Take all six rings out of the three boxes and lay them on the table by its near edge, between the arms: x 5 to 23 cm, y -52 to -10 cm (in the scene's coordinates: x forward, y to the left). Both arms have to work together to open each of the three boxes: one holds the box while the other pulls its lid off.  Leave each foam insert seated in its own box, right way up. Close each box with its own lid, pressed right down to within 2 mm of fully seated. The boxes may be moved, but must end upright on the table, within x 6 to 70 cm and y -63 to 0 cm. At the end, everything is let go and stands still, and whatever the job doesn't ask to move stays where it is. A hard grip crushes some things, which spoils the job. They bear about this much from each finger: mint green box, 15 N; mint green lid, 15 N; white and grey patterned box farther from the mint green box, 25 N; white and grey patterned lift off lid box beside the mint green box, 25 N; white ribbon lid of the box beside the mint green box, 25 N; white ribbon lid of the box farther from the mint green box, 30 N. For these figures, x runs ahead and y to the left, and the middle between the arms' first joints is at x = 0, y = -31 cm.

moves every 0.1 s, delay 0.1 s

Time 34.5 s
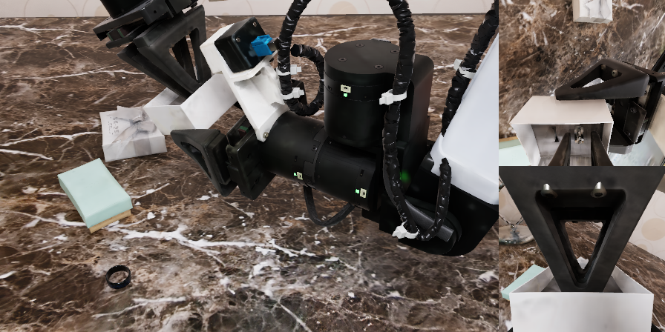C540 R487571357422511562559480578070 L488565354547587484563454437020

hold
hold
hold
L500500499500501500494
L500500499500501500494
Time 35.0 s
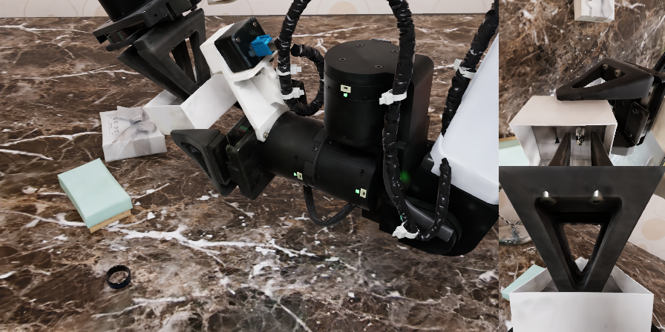C540 R487571357422511562559480578070 L488565354547587484564454438018

L500500499500501500490
L500500499500501500492
L500500499501501500494
L500500499500501500495
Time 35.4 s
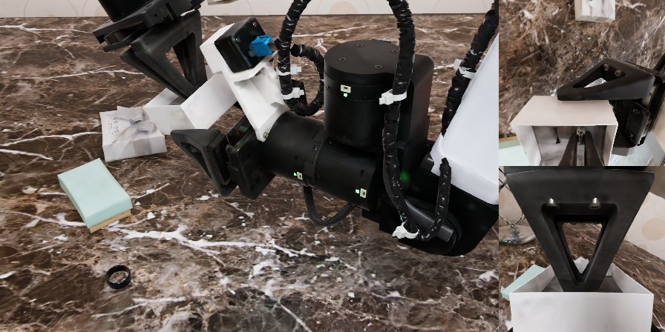C540 R487571357422511562559480578070 L488565354547587484564454438007

L500500499500501500495
L500500499500501500495
L500500499500500500504
hold
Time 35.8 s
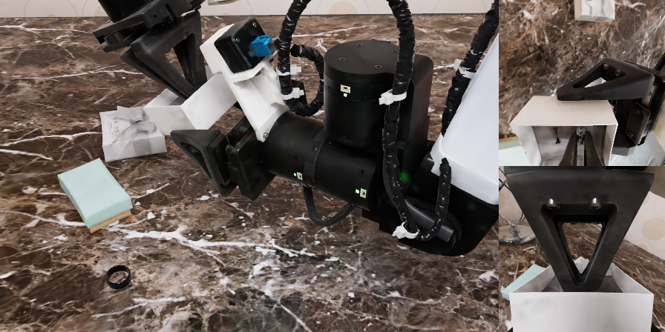C540 R487571357422511562559480578070 L488566354547587484563454437007

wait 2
L495490501
L489480503
L485471504
L483465504
L478473493
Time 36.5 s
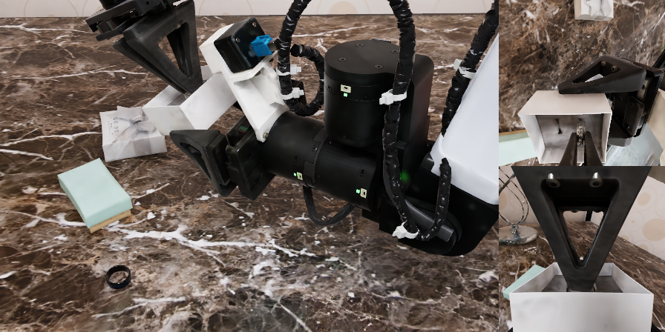C540 R486571356422511561558480579070 L486562354546587484563455437007

L474482482499500497500
L472498461499499496500
L472509447499499495500
L480521440500498493500
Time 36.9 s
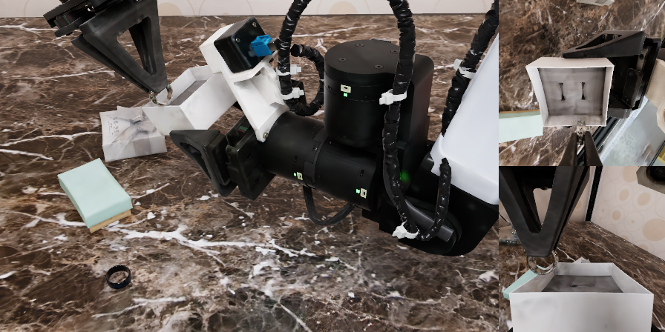C540 R486571356422511561558480579070 L477561347546587482564454439007

L489528445501498492500
L500535452502497491500
L507539456503496490500
L514541463503496490500
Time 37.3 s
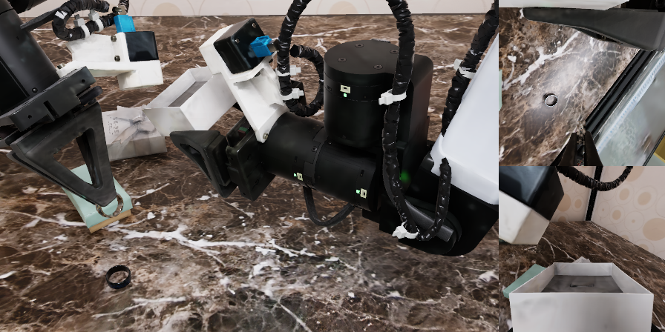C540 R486571356422511561558480579070 L470574323547585477563449442007

L518541470503495490500
L519533488504494491500
L519526501505494491500
L517514513506494492500
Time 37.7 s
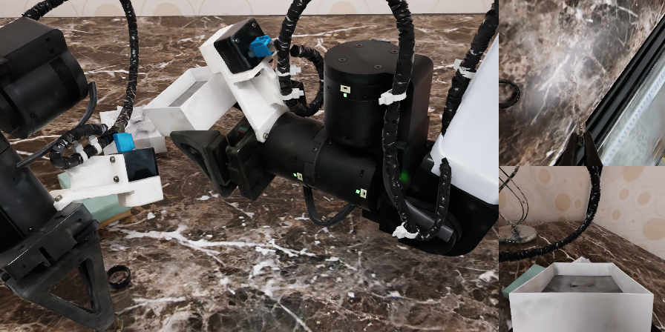C540 R486571357422511561558480579070 L471592308549584476562447443007

L515509515505495492500
L512503513504497494500
L510499510503497495500
L506498508502498497500
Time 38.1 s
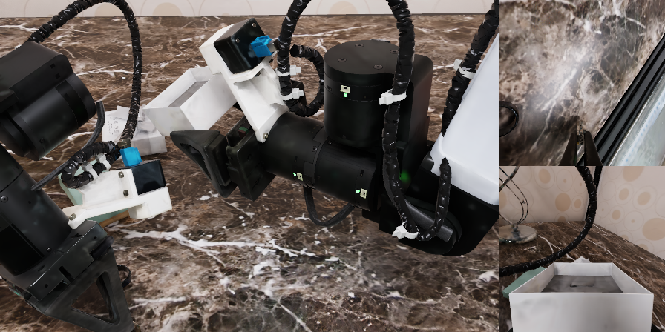C540 R486571357422511561558480579070 L474594310553582480562446443007

L504498506501498497500
L503498505
L503498505
L503498503
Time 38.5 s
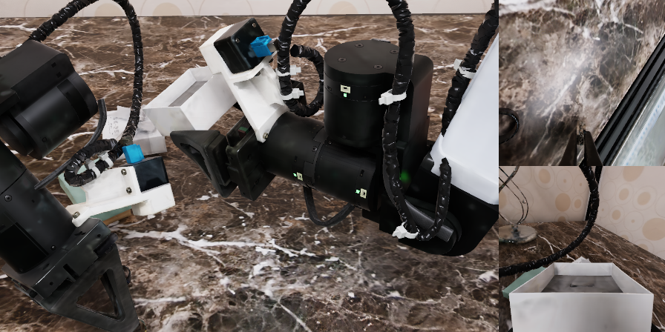C540 R486571357422511561558480579070 L474594311554582480561446442007

L502498502
L502498501
L501498501
hold
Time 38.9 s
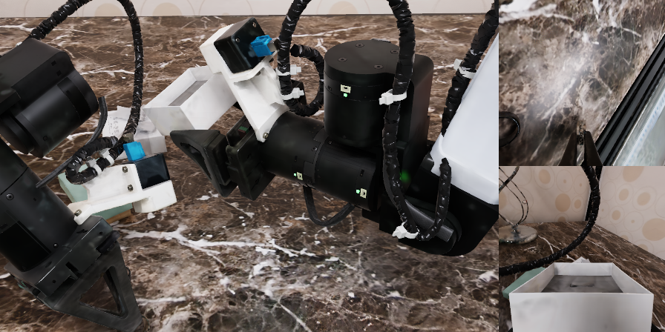C540 R486571357422511561558480579070 L475594311555581481561445443007

hold
hold
hold
L500490500501500500540
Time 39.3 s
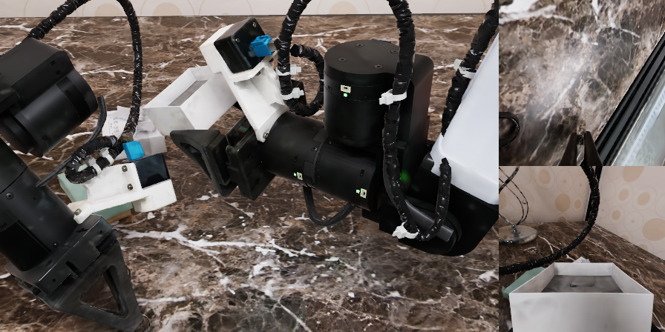C540 R486571357422511561558480579070 L475594311555581481561445443007

L500480500501500501540
L500470501501500500540
L501463503501500500540
L495465509500501502540
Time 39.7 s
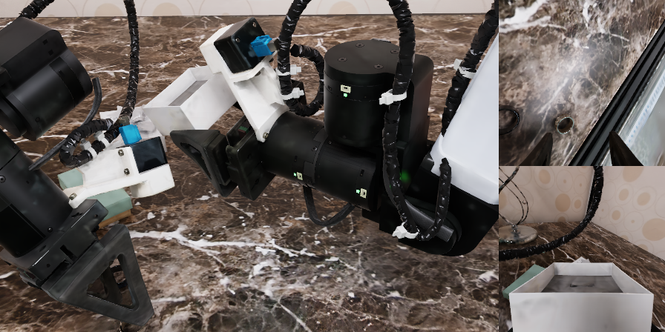C540 R486571357422511561558480579070 L476587312557580483560445442074

L490468516499501504521
L486466534501502505505
L485463545502505506500
L489462554503507507500
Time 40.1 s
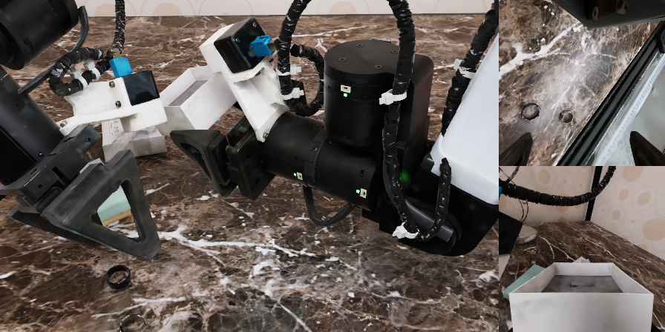C540 R486571357422511561558480579070 L474577322556581485563446444094

L494462555504508507500
L502467554502508507500
L508469553501506507500
L515476546500505506500
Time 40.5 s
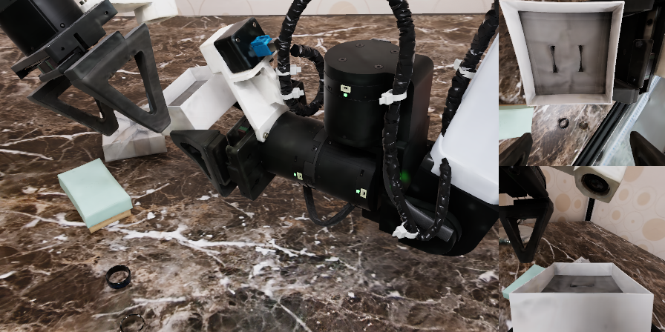C540 R486571357422511561558480579070 L476564344553583487562451439094

L518482538499504505500
L515496519498503505500
L512506506497502505500
L506509495497501505500
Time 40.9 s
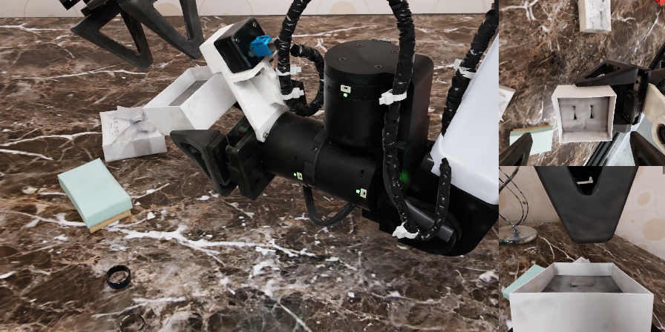C540 R486571357422511561558480579070 L482559359552584487561452437094

L503505496498501504500
L499503498499500504500
L499503498499500504500
L499503499499500503500
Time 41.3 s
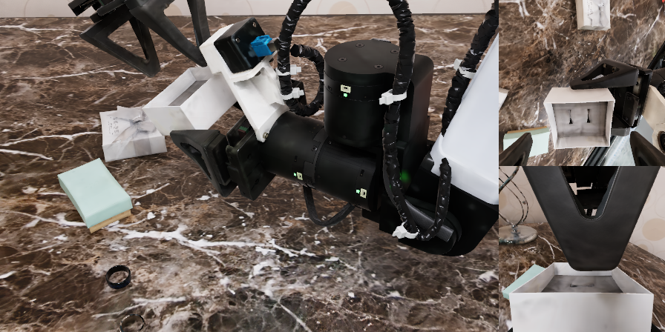C540 R486571357422511561558480579070 L483559358551585486562452438094

L499503499500501503500
L499502499
hold
hold
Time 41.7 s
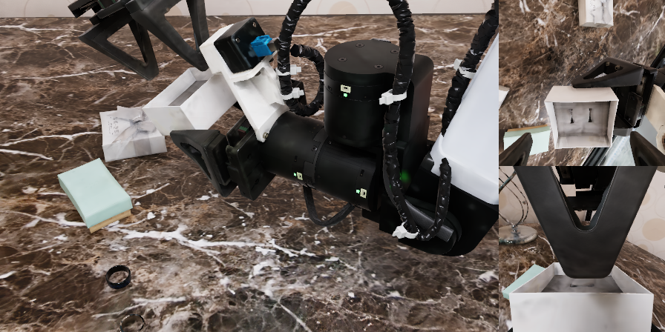C540 R486571357422511561558480579070 L483560357549586485563453438094

hold
hold
L504507498500500500495
L507513495499500500495
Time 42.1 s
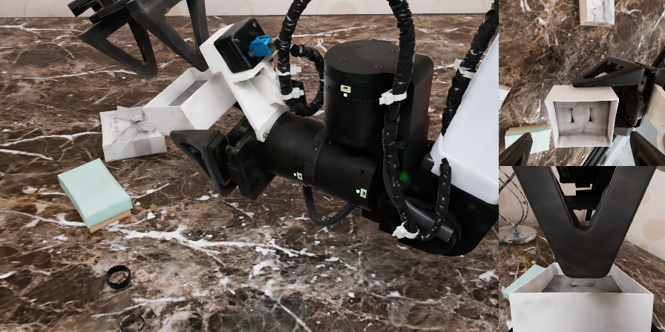C540 R486571357422511561558480579070 L483560357549586485563454437092

L509518494499499501495
L508520494498499501495
L505514498499498501495
L502509501500498500495
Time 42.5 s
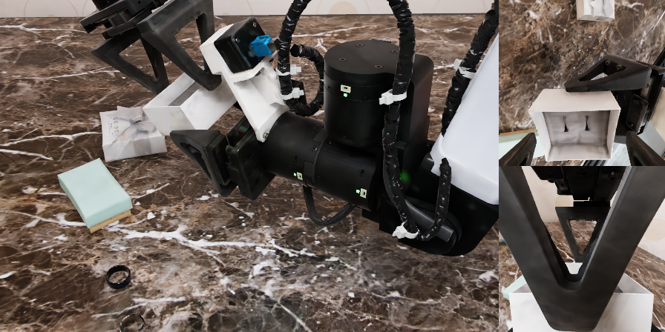C540 R486571357422511561558480579070 L485564355548586483563453437086

L500506501
L499506499
L499506499
L499506498
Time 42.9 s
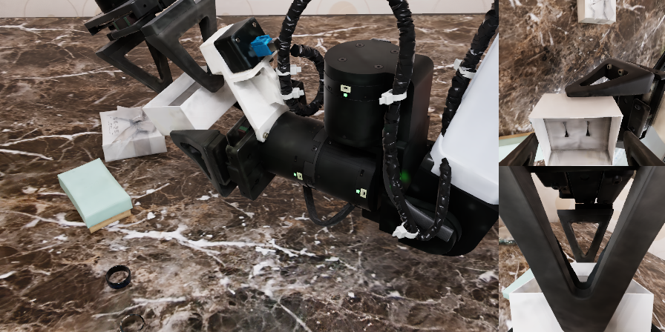C540 R486571357422511561558480579070 L486565356548586484563454438082

L499504499
hold
hold
hold
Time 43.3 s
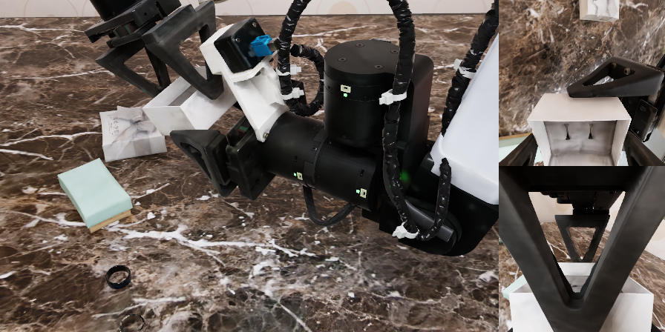C540 R486571357422511561558480579070 L486566355548586484564454438082

L499499500500500500495
L499499499500500500495
L499498499500500500492
L500499499500500500492
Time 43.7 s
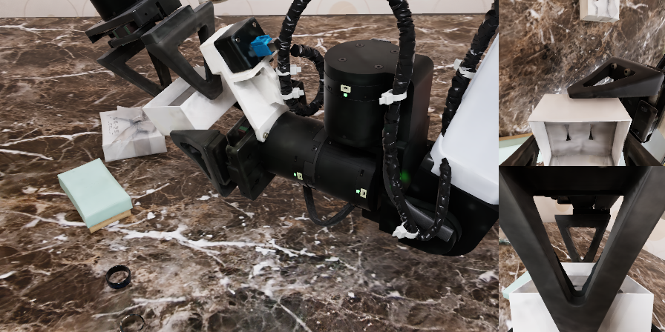C540 R486571357422511561558480579070 L486566356548586484564454438076

L500498499500500500492
L500498499500500500495
L500498499
hold
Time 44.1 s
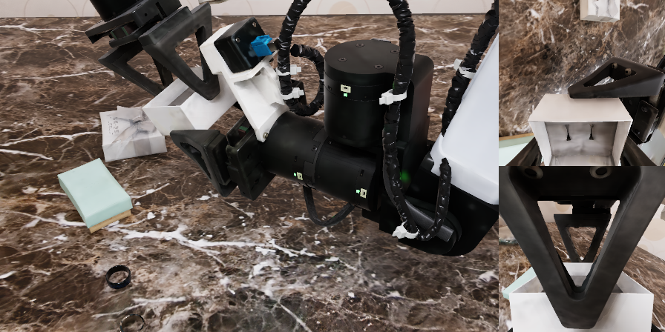C540 R486571357422511561558480579070 L486566356548587484564454438070

hold
L500498500500500499506
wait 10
R500500500500500500525
R500500500500500500525
R500500500500500500515
hold
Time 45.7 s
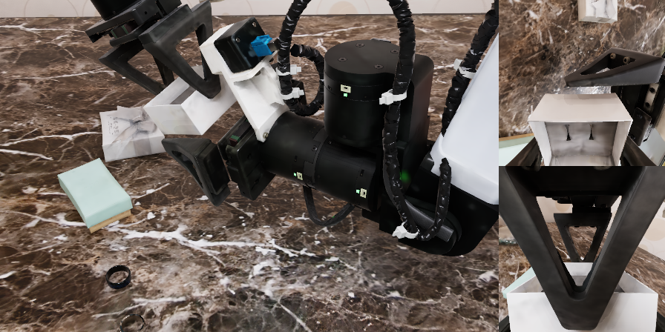C540 R486571357422511561558480579094 L486565355548586484563453438070

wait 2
R510493490
R520485480
R533481471499502498500
R537484467498504496500
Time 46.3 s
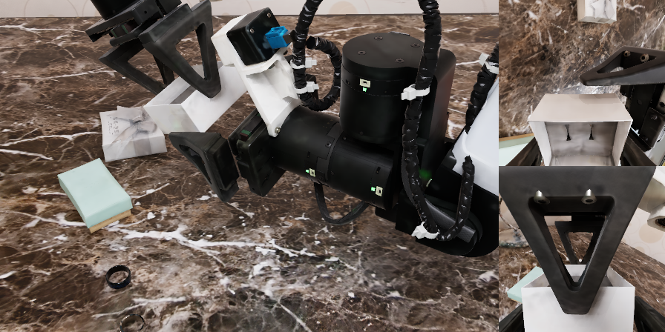C540 R490566354422508562559480578095 L486565355549586484563453438070

R545499470495508493500 L488500498500493505500
R552514475492512490500 L476499495499487509500
R551527483491513488500 L468505494498479513500
R545531488491511487500 L464511498497474516500
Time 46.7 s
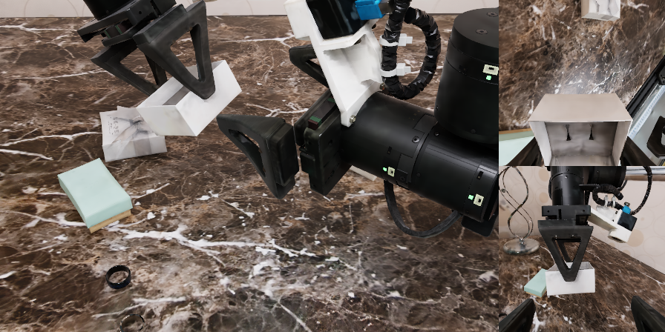C540 R503556343425505566564481574095 L483565354547587486567455441070

R529533495492508488500 L473525505496469520500
R517533497493505488500 L484535512495466522500
R508531499493502490500 L496540518496462524500
R505526498494501491500 L505544521496460525500
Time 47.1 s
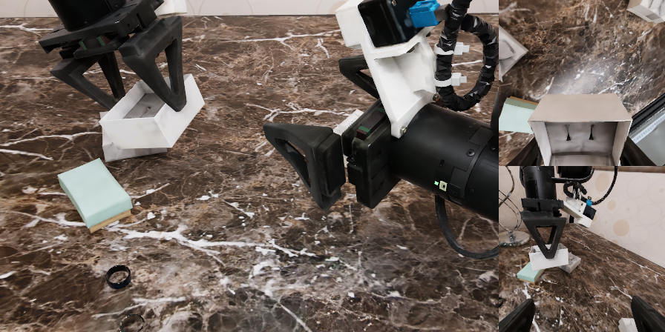C540 R512558342431510572569480569095 L476569354534594494587466464070

R504522497496500493500 L510548522496458526500
R504519497496500494500 L512547525498457526500
R503515498497500495500 L509540525501463521500
R502510499498500497500 L505536521502468518500
